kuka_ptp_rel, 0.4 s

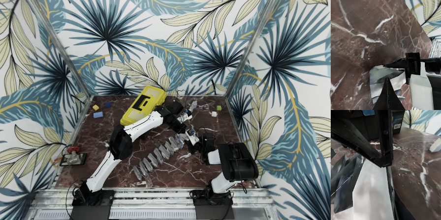R joints 2 91 15 39 -30 -22, 314 -202 39, 66 54 -52, 64 -77 1, 21. L joints -48 143 134 -54 24 -4, 337 -177 107, -5 -57 -82, -76 -51 40, 0. Camera -118 -58 894, 62 -1 -78, -1 -100 0

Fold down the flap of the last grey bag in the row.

R: PTP_REL {A1 0.00, A2 -0.09, A3 0.00, A4 -0.15, A5 0.00, A6 0.00}
R: GRIP(6.1)
L: PTP_REL {A1 0.03, A2 -0.24, A3 -2.29, A4 0.75, A5 0.21, A6 0.61}
